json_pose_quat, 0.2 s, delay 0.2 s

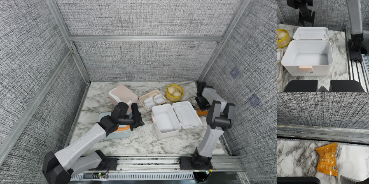R 389 -448 74, 3 -56 -83, -100 -8 1, 73. L 180 37 218, 15 -89 -43, -98 -17 2, 0. Camera -121 66 900, 63 -1 -77, -1 -100 0
{"right": {"position": [0.389, -0.448, 0.074], "rotation": [0.204, 0.704, -0.647, 0.211], "gripper": 0.073}, "left": {"position": [0.180, 0.037, 0.218], "rotation": [0.348, 0.651, -0.540, 0.404], "gripper": 0.000}}

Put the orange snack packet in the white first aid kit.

{"right": {"position": [0.386, -0.455, 0.056], "rotation": [0.213, 0.693, -0.656, 0.209]}, "left": {"position": [0.180, 0.036, 0.219], "rotation": [0.347, 0.651, -0.540, 0.405]}}
